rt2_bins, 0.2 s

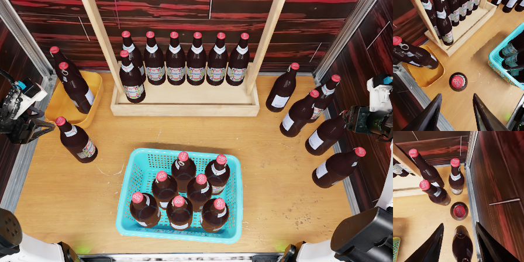R 370 -487 265, 64 -6 -77, -9 -100 0, 57. L 350 367 266, 46 -47 -76, -73 -69 -1, 55. Camera -7 -12 867, 48 -4 -88, -1 -100 3

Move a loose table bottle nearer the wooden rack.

0 128 128 128 128 128 128 101 127 127 128 123 125 153 103
